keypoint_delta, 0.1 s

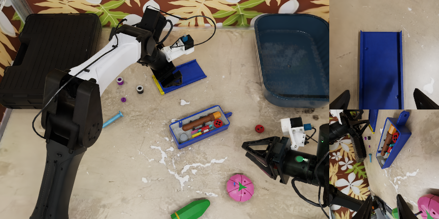R 182 583 197, -73 50 46, 42 87 -27, 36. L 1 656 493, 45 87 20, 41 0 -91, 92. Camera 703, -3 88 48, 100 4 0

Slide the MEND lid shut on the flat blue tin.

R500500500502504499498497501 L501510501502501497498500505
